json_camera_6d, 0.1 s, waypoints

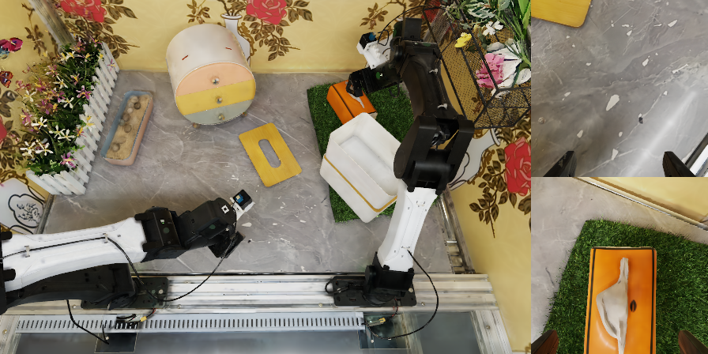R 282 -268 910, -24 -5 97, 91 -35 21, 93. L -81 125 774, 41 6 91, 65 68 -34, 64. Camera 846, 2 -46 -89
{"right": {"position": [0.282, -0.268, 0.910], "rotation": [-0.334, -0.934, -0.128, 0.911, -0.355, 0.213], "gripper": 0.093}, "left": {"position": [-0.081, 0.125, 0.774], "rotation": [0.638, -0.731, -0.242, 0.651, 0.680, -0.338], "gripper": 0.064}}

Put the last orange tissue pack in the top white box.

{"right": {"position": [0.286, -0.268, 0.913], "rotation": [-0.328, -0.937, -0.122, 0.916, -0.347, 0.201], "gripper": 0.094}, "left": {"position": [-0.081, 0.125, 0.774], "rotation": [0.640, -0.730, -0.240, 0.649, 0.681, -0.339], "gripper": 0.064}}
